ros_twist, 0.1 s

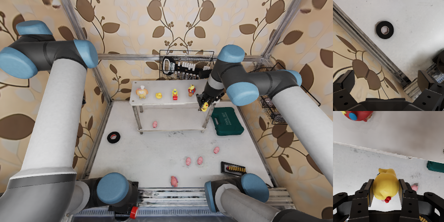R 340 -118 384, 16 5 -99, 24 -97 0, 33. L 322 483 439, -1 0 -100, -68 -73 1, 85. Camera -132 81 880, 65 -1 -76, 0 -100 1

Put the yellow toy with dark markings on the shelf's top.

right_twist: {linear: {x: 0.079, y: -0.036, z: 0.111}, angular: {x: -0.01, y: -0.08, z: -0.25}}
right_gripper: {position: 0.000}
left_twist: {linear: {x: 0.000, y: 0.000, z: 0.000}, angular: {x: 0.00, y: 0.00, z: 0.00}}
left_gripper: {position: 0.085}
